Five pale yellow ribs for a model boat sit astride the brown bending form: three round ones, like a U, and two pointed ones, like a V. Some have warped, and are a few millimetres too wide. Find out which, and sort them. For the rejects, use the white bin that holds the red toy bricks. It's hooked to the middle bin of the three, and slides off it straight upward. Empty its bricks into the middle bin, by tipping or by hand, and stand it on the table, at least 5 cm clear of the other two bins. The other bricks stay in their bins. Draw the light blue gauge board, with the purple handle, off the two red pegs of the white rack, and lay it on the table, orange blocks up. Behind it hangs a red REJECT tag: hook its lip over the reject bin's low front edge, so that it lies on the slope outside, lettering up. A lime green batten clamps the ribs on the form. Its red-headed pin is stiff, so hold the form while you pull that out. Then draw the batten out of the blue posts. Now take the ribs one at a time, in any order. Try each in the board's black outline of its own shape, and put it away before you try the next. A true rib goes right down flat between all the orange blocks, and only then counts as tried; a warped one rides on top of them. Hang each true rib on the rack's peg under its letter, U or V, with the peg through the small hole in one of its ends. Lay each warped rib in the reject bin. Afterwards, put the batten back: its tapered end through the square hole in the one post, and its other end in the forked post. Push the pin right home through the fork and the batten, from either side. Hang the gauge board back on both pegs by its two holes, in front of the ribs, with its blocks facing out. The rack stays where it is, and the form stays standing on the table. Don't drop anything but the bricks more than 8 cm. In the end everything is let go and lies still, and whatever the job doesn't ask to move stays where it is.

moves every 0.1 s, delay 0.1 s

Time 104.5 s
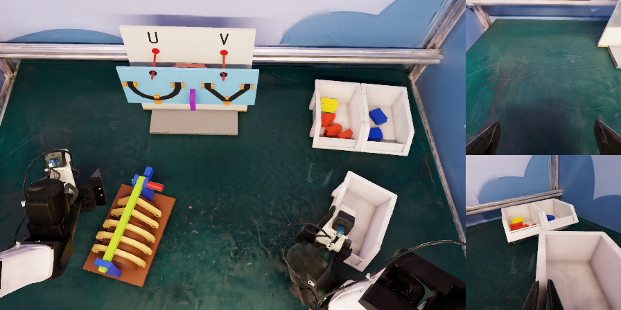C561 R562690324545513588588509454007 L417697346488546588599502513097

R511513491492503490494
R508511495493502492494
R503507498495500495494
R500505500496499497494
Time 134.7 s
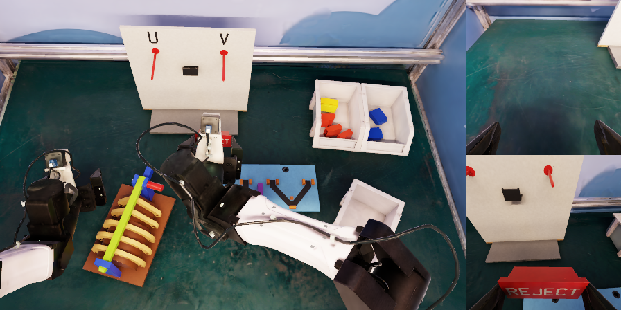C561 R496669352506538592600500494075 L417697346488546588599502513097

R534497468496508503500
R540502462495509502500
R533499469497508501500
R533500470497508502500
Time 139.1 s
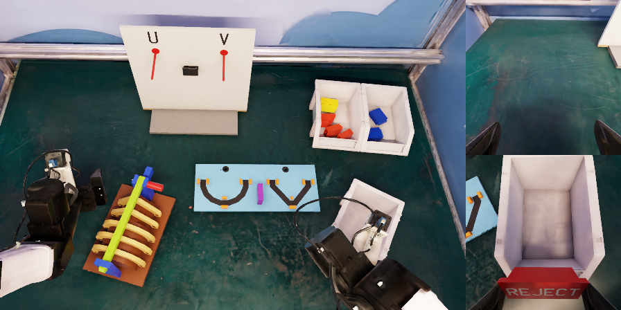C561 R567691300527582550587502450075 L417697346488546588599502513097

R505502496
R503500498
R502499499
hold
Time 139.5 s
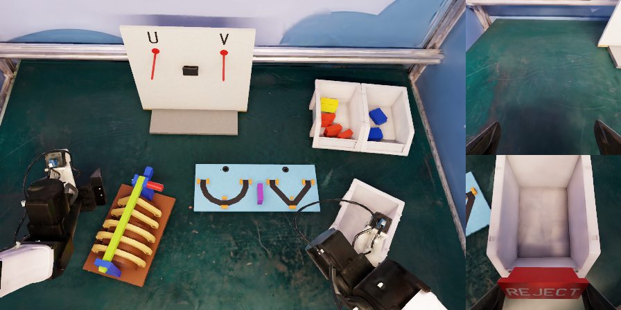C561 R568692299529583549587499450075 L417697346488546588599502513097

hold
hold
R500499502
R500499502
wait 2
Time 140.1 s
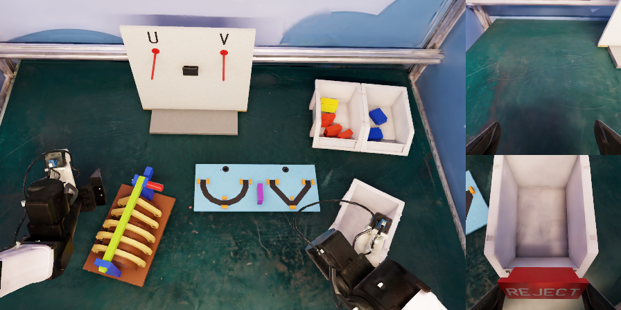C561 R568692298529583548587498450075 L417697346488546588599502513097

R500505502
R499510502502499499500
R499511502
R498511502
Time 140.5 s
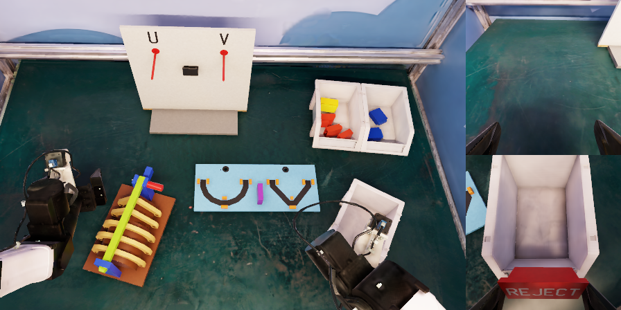C561 R569693298530582549587498450075 L417697346488546588599502513097

R497509504
R496509504
R497510503
R497510503
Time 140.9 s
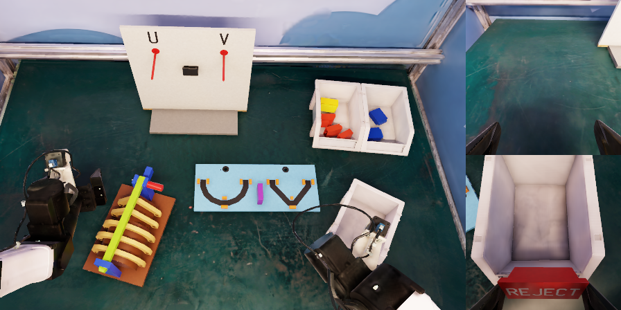C561 R569696299530581550586498450075 L417697346488546588599502513097

R497510502
R497508502
R497505502
R497502502
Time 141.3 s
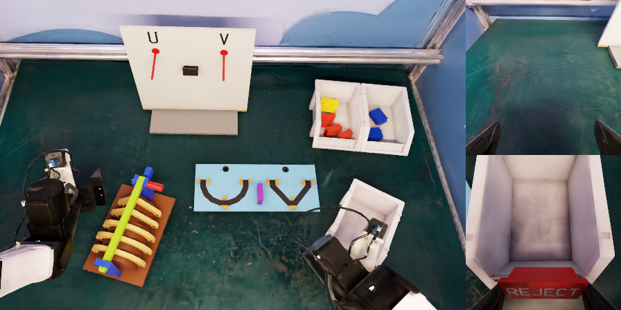C561 R569699299530581550586498450075 L417697346488546588599502513097

R497501502
R498502501
R498502501
hold
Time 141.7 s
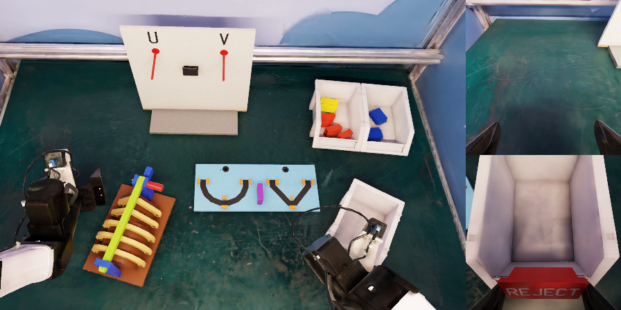C561 R569699299530581550587499450075 L417697346488546588599502513097

hold
hold
hold
hold
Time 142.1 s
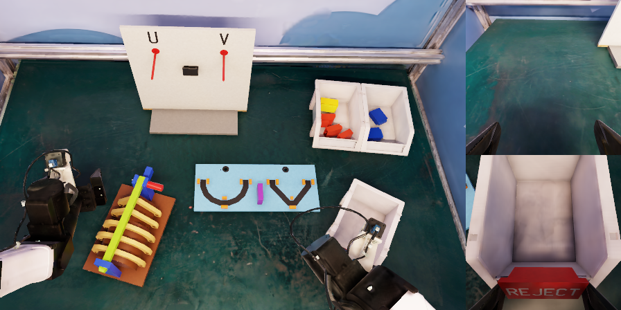C561 R568699299529581551587500450075 L417697346488546588599502513097

R500500499500500500522 L507488500495502500460
R501500499500500500522 L514475501491503501460
R501500499499500500515 L518461502487504501460
L520459500484505501469
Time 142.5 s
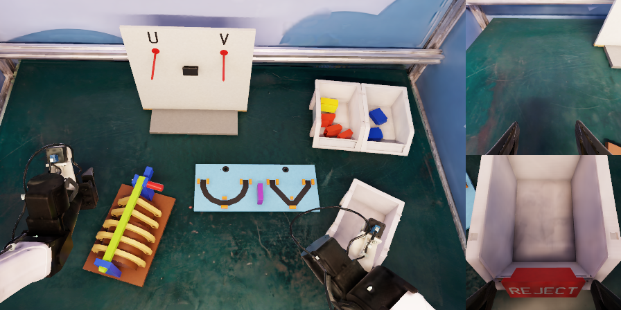C561 R568699299529581551587500451096 L420691347490548587599502510053

L517472492478504502479
L511495486478502502494
R497493495 L511497483477502503500
R495487491 L512490484477503503500
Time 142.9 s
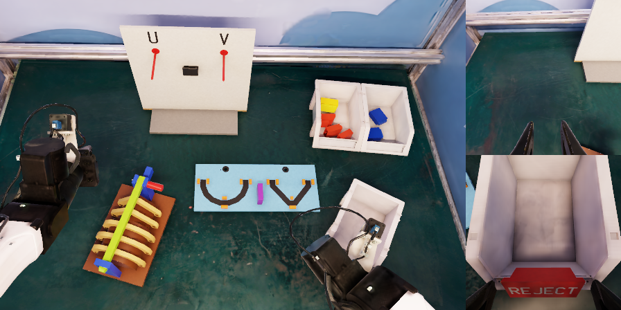C561 R568699299530581551587499451096 L426677350494557582600503504028

R493480488 L515473489478503503500
R495481492 L511479491484502502500
R492476491502501500500 L514485487478503503500
R488473489503499499500 L518487483471504503500
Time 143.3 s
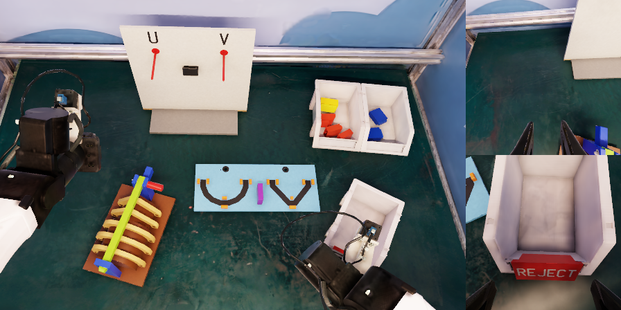C561 R565696296529582550588497453096 L432665350497568574600505499028

R476475497505491497500 L525486487468506504500
R472482506507487495500 L527492485468507503500
R470491513508484493500 L526523477465507504500
R465492518510482494500 L525544475462507504500
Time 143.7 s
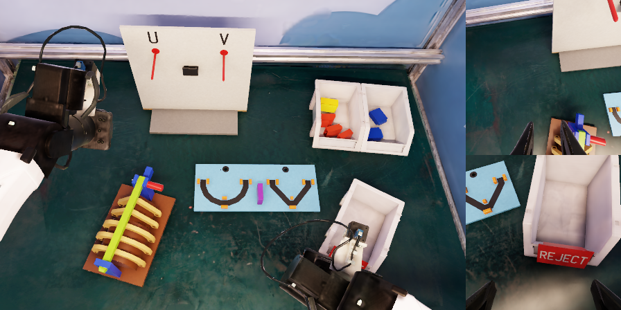C561 R557691295524579557594495467096 L441656353501582557599506490028

R471490517509486497500 L516541475470504504500
R470488518509486499500 L514538479474504503500
R468487519509485498500 L515534481477504502500
R468488518509485498500 L516529487480504502500
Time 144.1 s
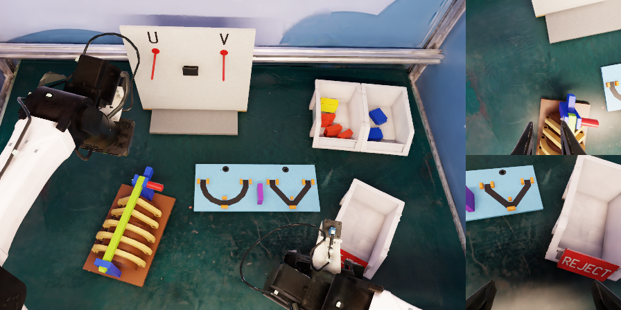C561 R549691298519574564598491482096 L447668350501594534598506482028

R464488518509483498500 L520536488478505502500
R462487519510482498500 L521539487477505502500
R465488518509484499500 L518533487479504502500
R461488519510481498500 L516531485479504502500
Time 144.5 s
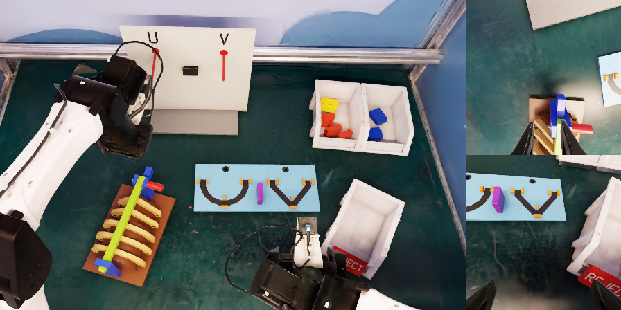C561 R541691302511570570599487497096 L454678351501598520597504477028

R456488521510479498500 L514528484479504502500
R452488522511476496500 L509519485484503502500
R451489523511475496500 L503513483487502502500
R449488523511474496500 L498506482490501502500
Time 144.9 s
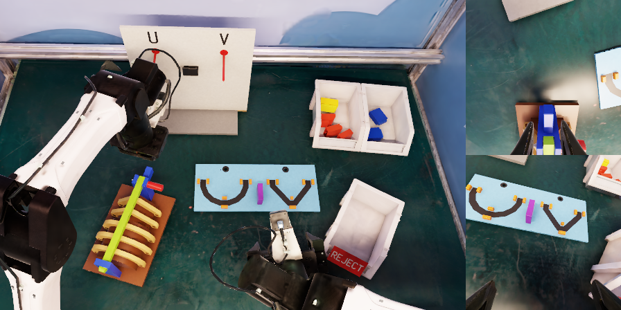C561 R529690307499564577596479519096 L459686351501600508596501473028

R448489522511473497500 L497502485492501502500
R446490521510472497500 L497502486493501502500
R445489521510471498500 L498502487493501501500
R444487521510471499500 L498503489494501501500
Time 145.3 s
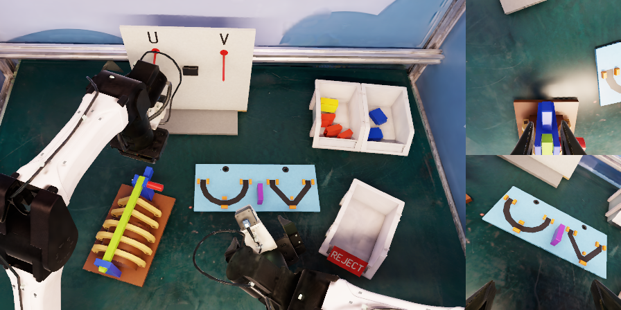C561 R517690313485559579586468540096 L459686350501600505596500473028

R443485521510471500500 L498503491495501501500
R440481521511470501500 L499503495497500501500
R437476522511470502500 L499502497
R436473522512469503500
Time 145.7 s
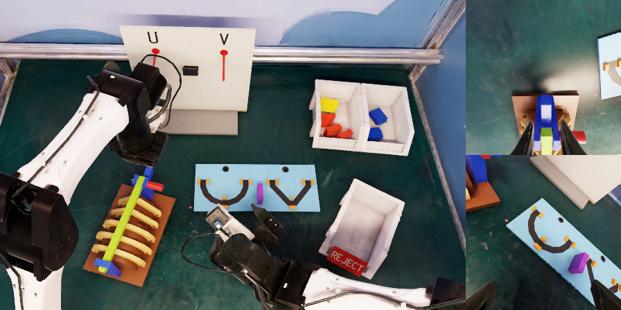C561 R505693318470558576569459559096 L458686348500600501596500473028

R436472522512469503500
R438473520512469503500
R441474518512470502500
R452475513510476504500
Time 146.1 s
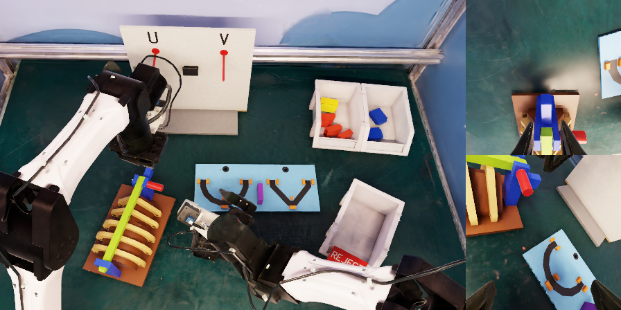C561 R493692323456556570552452570096 L458686347500600500596500473028

R457476511509478504500
R462477510508481505500
R463477511507482505500
R467478509507484505500
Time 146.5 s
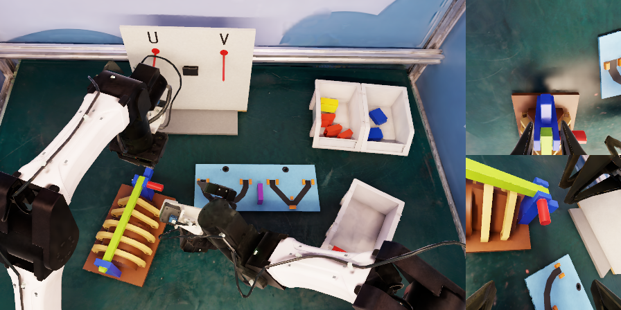C561 R484691326446554564537447576096 L458686347500600500596500473028

R472478507506487506500
R476480506505489506500
R477480507504490507500
R477480508504490507500
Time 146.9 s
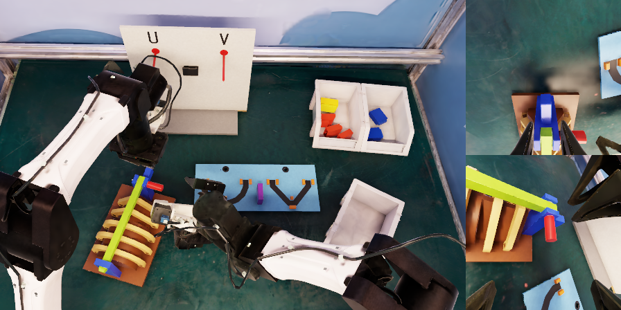C561 R479690327441554560528444578096 L458686347500600501596500473028

R477480507504491507500
R478480506504491506500
R479481506504491506500
R483482505503493506500
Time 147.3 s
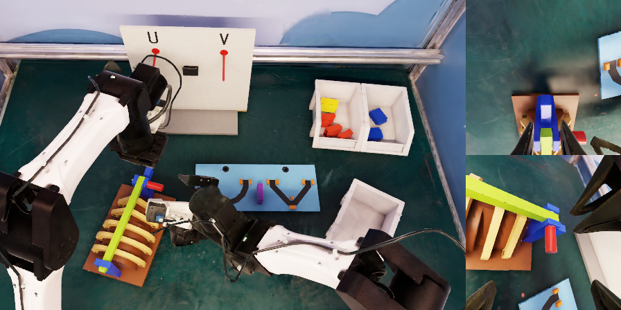C561 R476689328438553558524442578096 L459686348500600501596500473028

R486484504502494506500
R488485503502495506500
R488485503501496507500
R489485504501496507500
